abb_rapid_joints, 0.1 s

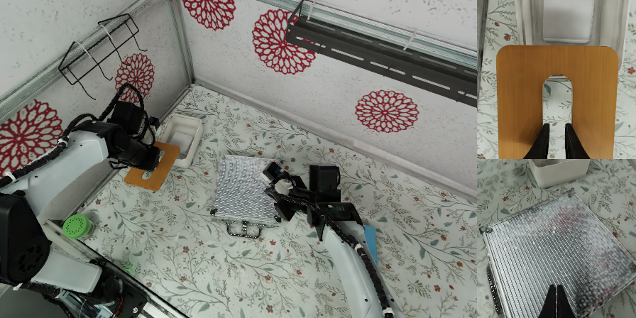R joints 29 127 99 -29 -38 -40, 419 52 112, 9 75 -65, 99 -14 -2, 0. L joints 19 95 68 -48 3 3, 336 403 102, 27 3 -96, 24 -97 3, 17. Camera 154 -3 764, 42 24 -87, 49 -87 -1
T_ROB_R: MoveAbsJ [28.8,127.1,99.2,-29.4,-38.2,-39.5], vmax, fine, tool0;
T_ROB_R: g_MoveTo 0.0;
T_ROB_L: MoveAbsJ [18.6,95.5,67.8,-47.6,2.6,2.9], vmax, fine, tool0;
T_ROB_L: g_MoveTo 17.0;

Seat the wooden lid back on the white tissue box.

T_ROB_L: MoveAbsJ [16.8,104.9,81.7,-53.5,3.9,-0.9], vmax, fine, tool0;
T_ROB_L: g_MoveTo 35.0;
